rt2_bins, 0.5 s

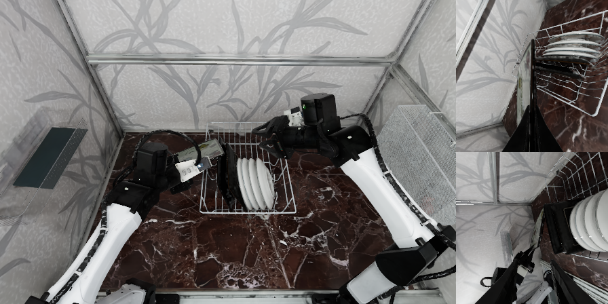R 358 -32 378, 46 73 -50, -21 -46 -87, 47. L 328 167 279, 71 -45 -54, -70 -37 -61, 7. Camera -117 65 882, 64 -1 -77, 0 -100 1

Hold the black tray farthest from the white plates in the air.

0 137 142 117 128 127 127 128 122 123 118 148 115 111 255
